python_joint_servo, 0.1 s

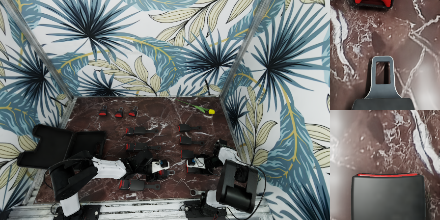R joints -22 83 37 -52 -31 -114, 188 -285 27, 5 53 -85, 100 -2 5, 49. L joints -58 108 46 19 24 18, 171 -101 23, -1 -77 -63, -100 -4 6, 53. Camera -74 -72 894, 61 -6 -79, -4 -100 4
right.servo_j([-0.381, 1.454, 0.640, -0.910, -0.548, -1.997])
right.gripper.move(0.049)
left.servo_j([-1.010, 1.888, 0.802, 0.325, 0.412, 0.316])
left.gripper.move(0.053)

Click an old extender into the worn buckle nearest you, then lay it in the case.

right.servo_j([-0.345, 1.451, 0.617, -0.959, -0.651, -1.992])
right.gripper.move(0.006)
left.servo_j([-1.006, 1.819, 0.804, 0.335, 0.454, 0.338])
left.gripper.move(0.012)
